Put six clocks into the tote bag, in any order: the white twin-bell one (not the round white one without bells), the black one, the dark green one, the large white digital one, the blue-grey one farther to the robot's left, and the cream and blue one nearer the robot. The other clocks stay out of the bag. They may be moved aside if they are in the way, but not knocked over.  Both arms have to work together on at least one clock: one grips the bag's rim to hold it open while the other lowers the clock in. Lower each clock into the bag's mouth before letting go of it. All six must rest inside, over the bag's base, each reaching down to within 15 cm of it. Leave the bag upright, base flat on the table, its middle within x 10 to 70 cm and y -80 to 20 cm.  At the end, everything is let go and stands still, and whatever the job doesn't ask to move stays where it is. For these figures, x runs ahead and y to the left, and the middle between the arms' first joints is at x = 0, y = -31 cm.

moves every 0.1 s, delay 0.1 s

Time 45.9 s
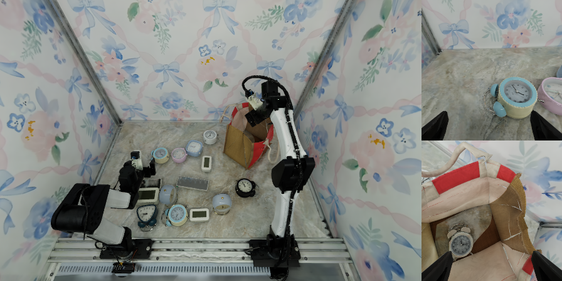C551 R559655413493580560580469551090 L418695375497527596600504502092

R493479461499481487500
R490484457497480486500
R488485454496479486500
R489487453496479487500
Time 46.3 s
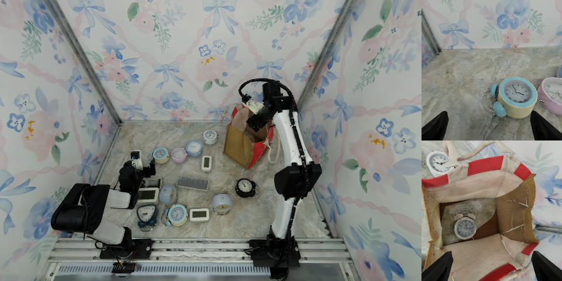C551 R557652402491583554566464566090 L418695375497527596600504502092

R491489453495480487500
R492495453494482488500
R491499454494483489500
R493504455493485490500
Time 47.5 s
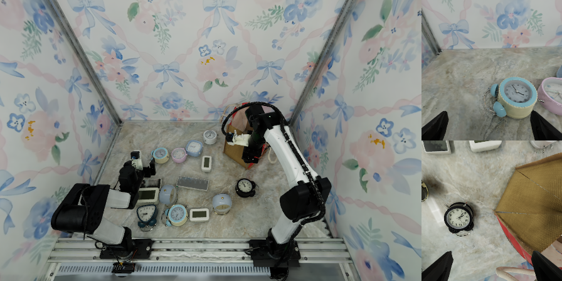C551 R545666364492598518525485596090 L418695375497527596600504502092

R498520470494495495500
R500523473495495495500
R500524479497496496500
R499527485499497496500
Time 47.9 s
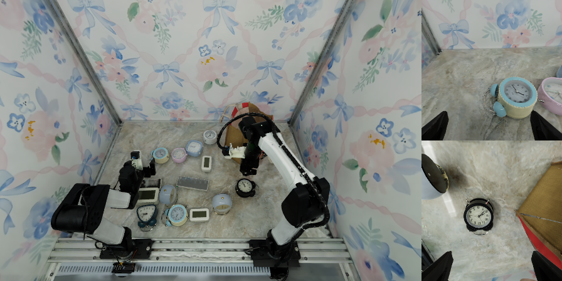C551 R544675354496600504519496598090 L418695375497527596600504502092

R499529490500497497500
R500531496501498498500
R501532501503499498500
R500530505504500499500
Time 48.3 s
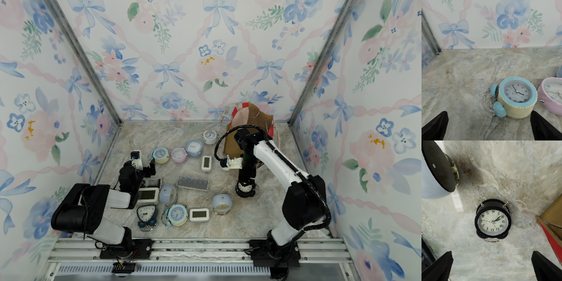C551 R543688348499600496515504599090 L418695375497527596600504502092

R500527507505500499500
R500522509505500499500
R500514509505500499500
R500513508504500499500
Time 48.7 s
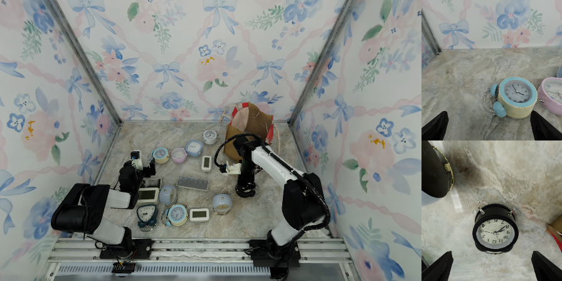C551 R543697347499600496515504599090 L418695375497527596600504502092

R501513507503500498500
R502514505
R502513504
R503510503
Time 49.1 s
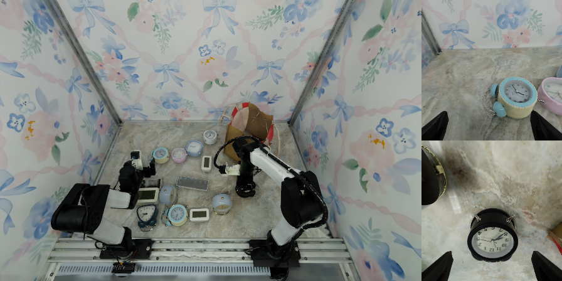C551 R543701348499600497515503599090 L418695375497527596600504502092

R503509503
R503509503501500498500
R503509503
R503507503
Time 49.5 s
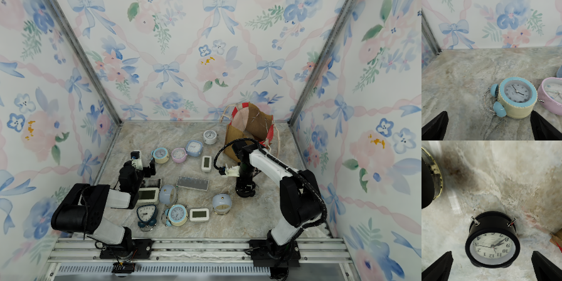C551 R543704348499600497515503599090 L418695375497527596600504502092

R504504502
R504502502
R504501502
R504501501
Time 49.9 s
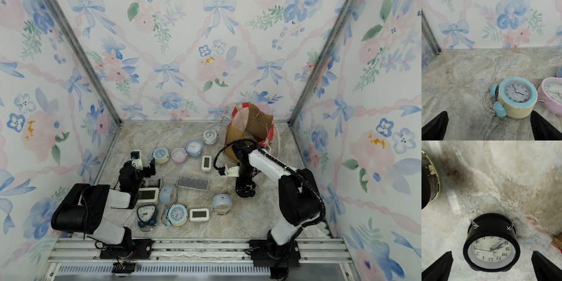C551 R542705349499600497515503599090 L418695375497527596600504502092

R504501501
R504501501
R504500501
R503500502
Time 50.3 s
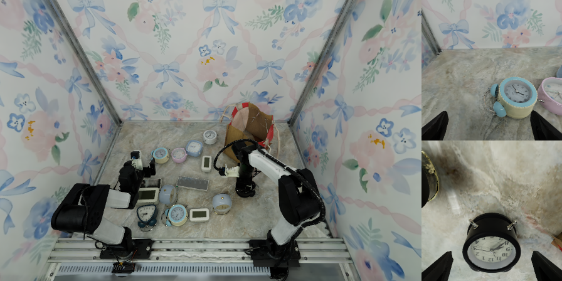C551 R543705349500600497515503599090 L418695375497527596600504502092

R502500501
hold
hold
hold
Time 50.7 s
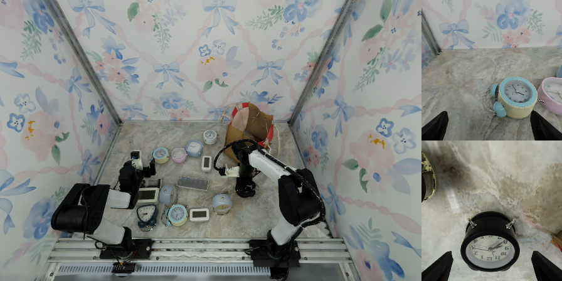C551 R543705349501600498515502599090 L418695375497527596600504502092

hold
R499503499500502500500
R499506498500503500500
R499508499500503500500
R499508500
R501513501
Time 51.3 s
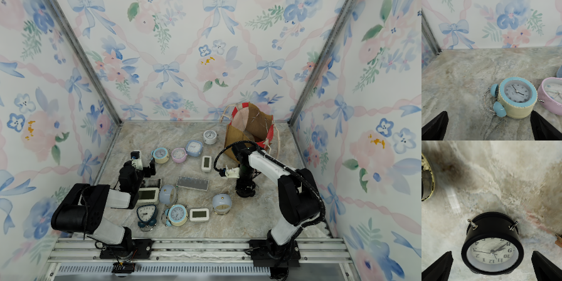C551 R544707348501600497516502599090 L418695375497527596600504502092

R504519500
R508523500
R510523501
R510519503
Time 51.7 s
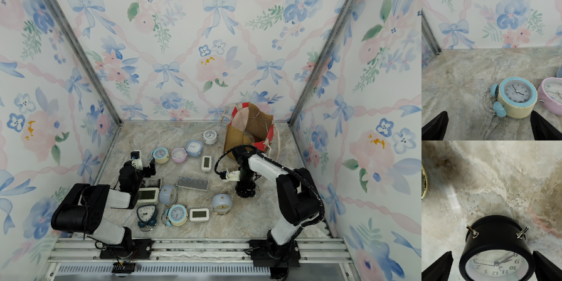C551 R545712347501600497517503599090 L418695375497527596600504502092

R509516503
R505511503
R504508503
R502504503501499500460
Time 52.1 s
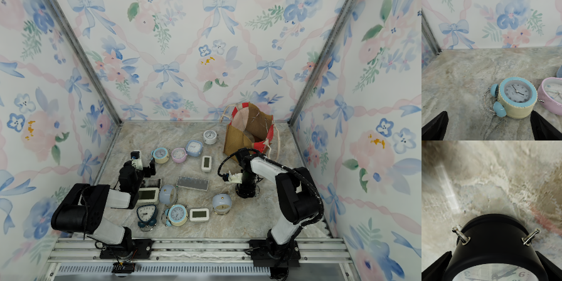C551 R548717347501600497518502598090 L418695375497527596600504502092

R501503503500500500460
R501502502500500500460
R501502502500500500460
R501502502500500500460
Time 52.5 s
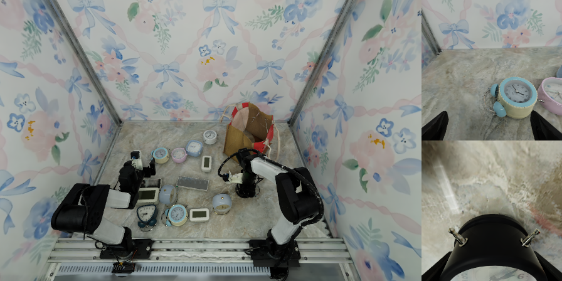C551 R548717347501600498517502598086 L418695375497527596600504502092

R501491502
R501480502
R501460502
R499440502
R499447501
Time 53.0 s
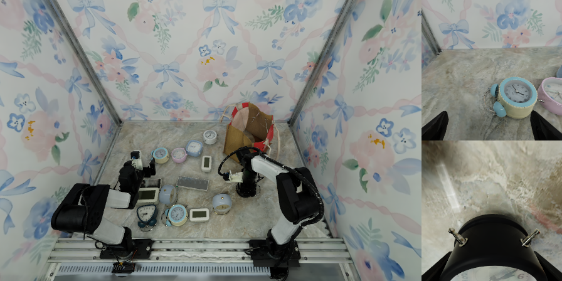C551 R548713347502600497518503598086 L418695375497527596600504502092

R501463497
R503483491
R503491491
R501491496
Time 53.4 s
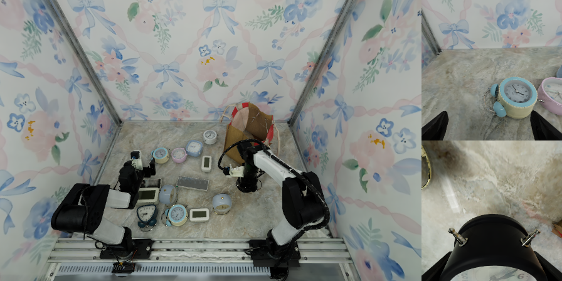C551 R548704348501600498518502598086 L418695375497527596600504502092

R500491498
R500491500
R499491502
R499492503
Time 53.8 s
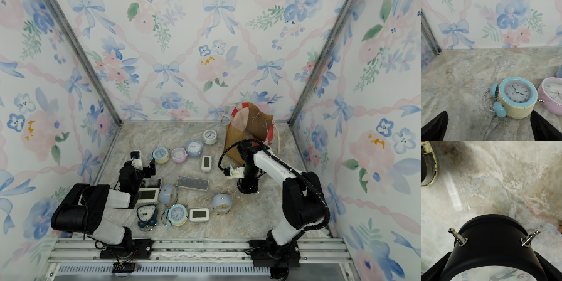C551 R549703347502600496517504598086 L418695375497527596600504502092

R499495502
hold
hold
hold
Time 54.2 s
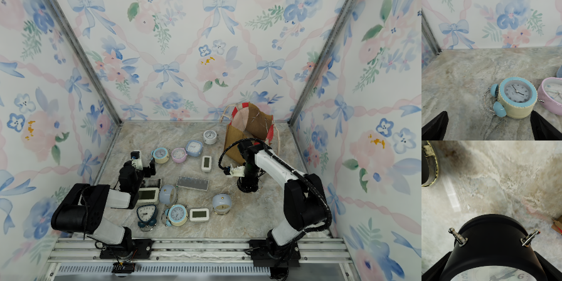C551 R548702347501600498517502598086 L418695375497527596600504502092

hold
R499485501502500501490
R499469501503500501490
R500446502506500502490
R500432501507500503490
R503429504508501503490
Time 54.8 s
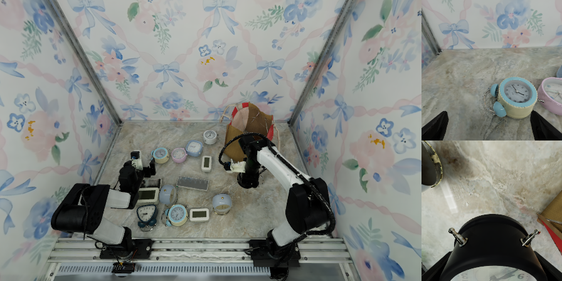C551 R547690350499600504517496598086 L418695375497527596600504502092

R505432507508502502490
R507440517510503503490
R507444526512504503490
R507451538515505503490
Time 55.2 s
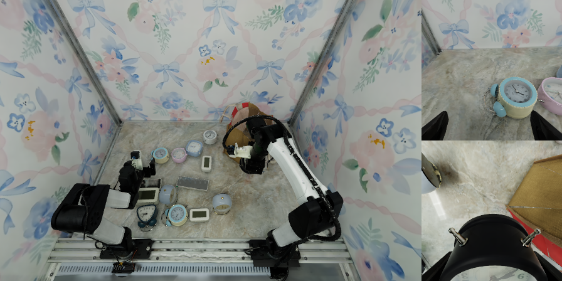C551 R548665355494598520520482596086 L418695375497527596600504502092

R506457549516506504490
R505471551514506503490
R504479551513505503490
R501492537509503502490
